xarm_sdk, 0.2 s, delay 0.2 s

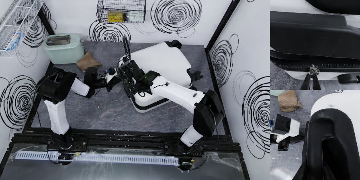R 308 -4 199, 62 31 -72, 45 -89 0, 28. L 373 57 82, 42 -86 -28, -90 -43 -2, 6. Camera -176 -43 894, 51 0 -86, 3 -100 2
right.set_servo_cartesian([308.3, -3.8, 198.9, -179.9, -43.6, 26.4])
right.set_gripper_position(262)
left.set_servo_cartesian([373.3, 57.4, 82.0, -175.4, -73.5, -69.0])
left.set_gripper_position(52)

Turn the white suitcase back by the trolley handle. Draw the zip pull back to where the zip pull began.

right.set_servo_cartesian([309.5, -3.2, 195.3, -180.3, -42.9, 27.5])
right.set_gripper_position(168)
left.set_servo_cartesian([385.8, 62.1, 83.0, -189.5, -75.0, -62.6])
left.set_gripper_position(0)
